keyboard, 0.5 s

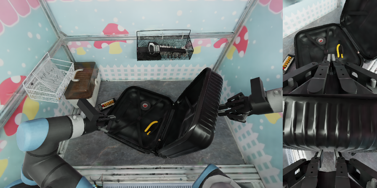R 334 478 295, -58 77 26, 41 0 91, 24. L -135 517 279, 52 67 52, 71 0 -71, 1. Camera 880, 0 78 63, 100 1 0

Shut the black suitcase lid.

R> a83 r40 w35 L> d1 r1 x1
